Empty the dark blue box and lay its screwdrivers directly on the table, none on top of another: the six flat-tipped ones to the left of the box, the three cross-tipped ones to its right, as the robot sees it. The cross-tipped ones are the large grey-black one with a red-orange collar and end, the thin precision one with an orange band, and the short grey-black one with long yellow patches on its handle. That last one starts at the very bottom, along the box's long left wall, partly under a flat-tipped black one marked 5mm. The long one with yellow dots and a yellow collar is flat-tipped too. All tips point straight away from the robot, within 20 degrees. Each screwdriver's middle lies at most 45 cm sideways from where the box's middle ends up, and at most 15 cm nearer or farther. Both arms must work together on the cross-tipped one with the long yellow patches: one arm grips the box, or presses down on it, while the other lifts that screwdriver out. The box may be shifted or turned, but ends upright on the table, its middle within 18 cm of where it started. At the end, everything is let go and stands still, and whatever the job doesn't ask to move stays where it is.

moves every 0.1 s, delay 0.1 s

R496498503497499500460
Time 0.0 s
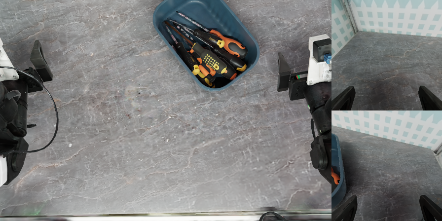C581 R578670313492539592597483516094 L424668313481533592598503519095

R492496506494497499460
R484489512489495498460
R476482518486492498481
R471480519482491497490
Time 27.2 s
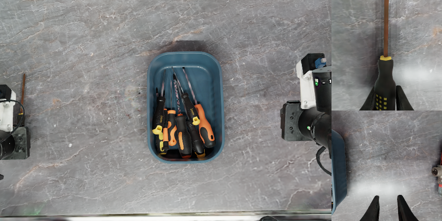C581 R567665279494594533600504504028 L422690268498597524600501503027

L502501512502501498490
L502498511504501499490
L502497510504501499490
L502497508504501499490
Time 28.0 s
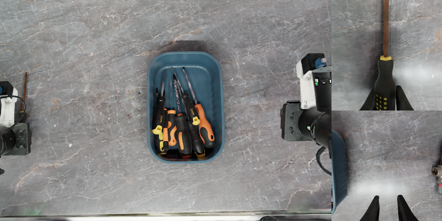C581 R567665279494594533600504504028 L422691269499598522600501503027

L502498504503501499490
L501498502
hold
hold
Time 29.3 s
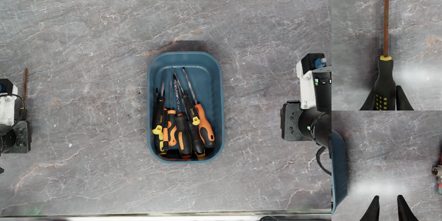C581 R567665279494594533600505504028 L423690271500597525600500501027

L500501499500499500511
hold
hold
hold
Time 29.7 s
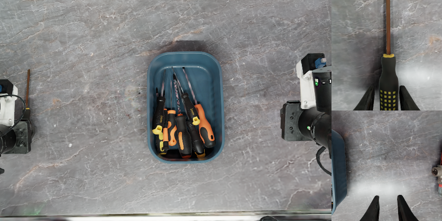C581 R567665279494594533600505504028 L423690271500597525600500501038

L499492500503500501500
L500484501506500501500
L499468501513500502500
L500457499516500503500
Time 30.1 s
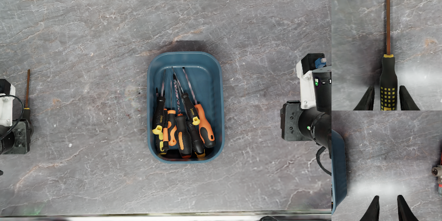C581 R567665279494594533600505504028 L423687272499595531600500502038

L507450498518499502491
L513448498517498502491
L526465500508497500494
L533479504501495499500
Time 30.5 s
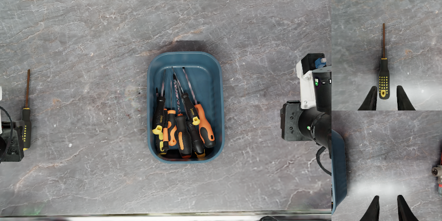C581 R567665279494594533600505504028 L426671272499586551600501501030

L537489508497492498500
L521496506496490499500
L520496507497488499500
L523493509498488498500
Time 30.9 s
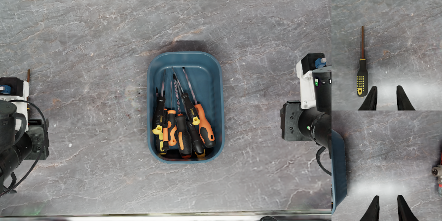C581 R567665279494594533600505504028 L439669273501588548600499501030

L536492512497490498500
L525493510498491499500
L524495509498490499500
L527495508498490498500
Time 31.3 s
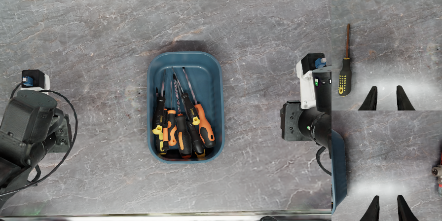C581 R567665279494594533600505504028 L450668275501590544600496506030

L536495511497491498500
L527495509498492499500
L526496509498491499500
L528497508497491499500
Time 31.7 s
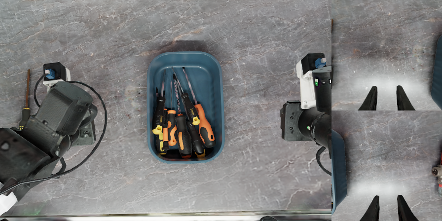C581 R567665279494594533600505504028 L461668277502592540599493513030

L537497510496492499500
L528498508497494499500
L527498507496493499500
L529499506495493499500
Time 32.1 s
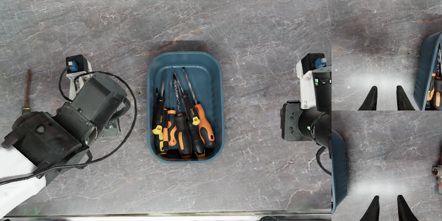C581 R567665279494594533600505504028 L471668280503593537598491517030

L539499508494493499500
L530501504496495499500
L529502502495495499500
L531502502494495499500
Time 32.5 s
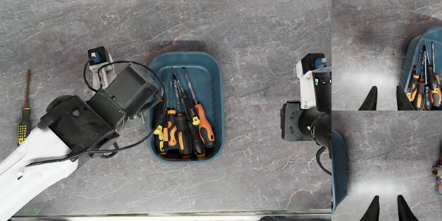C581 R567665279494594533600505504028 L483667282503594533597489523030

L542501505493495498500
L532502503494496499500
L529503501494495499500
L530504500493495499500
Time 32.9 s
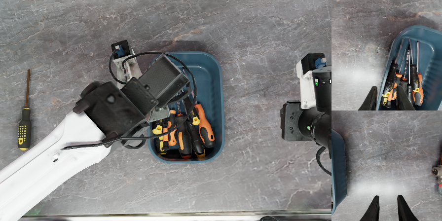C581 R567665279494594533600505504028 L495667285506595530595486527030

L540504503492495499500
L530505500493496500500
L525508499493496501500
L519509497493496502500
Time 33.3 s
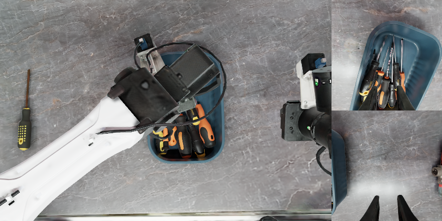C581 R567665279494594533600505504028 L506667287508596526594483531030

L522509499493497502500
L522509498494497502500
L516509497494498502500
L510508496495498502500
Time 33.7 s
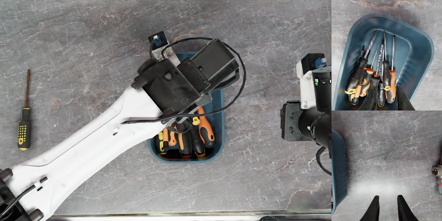C581 R567665279494594533600505504028 L513668288509597523592483535030

L505511496495499504500
L502513496495499504500
L502516496496500505500
L501517496496500505500
